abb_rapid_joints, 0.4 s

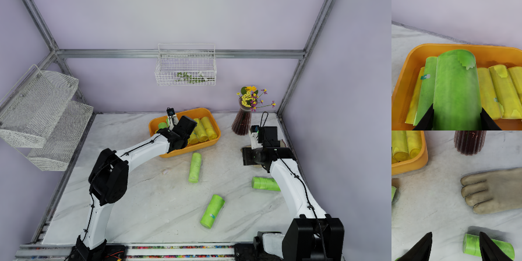R joints 0 74 59 -40 -2 -4, 336 -296 167, 55 4 -83, 7 -100 0, 58. L joints -40 126 103 -27 -41 -44, 496 33 146, 79 19 -58, 29 -95 8, 43. Camera -114 -58 883, 63 -1 -77, -1 -100 0
T_ROB_R: MoveAbsJ [-0.3,73.7,58.6,-40.5,-2.1,-3.9], vmax, fine, tool0;
T_ROB_R: g_MoveTo 57.7;
T_ROB_L: MoveAbsJ [-40.0,125.9,103.3,-27.2,-41.0,-44.0], vmax, fine, tool0;
T_ROB_L: g_MoveTo 43.0;

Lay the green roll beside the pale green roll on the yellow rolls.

T_ROB_R: g_MoveTo 58.1;
T_ROB_L: MoveAbsJ [-36.5,139.6,120.6,-33.6,-38.6,-42.3], vmax, fine, tool0;
T_ROB_L: g_MoveTo 15.6;
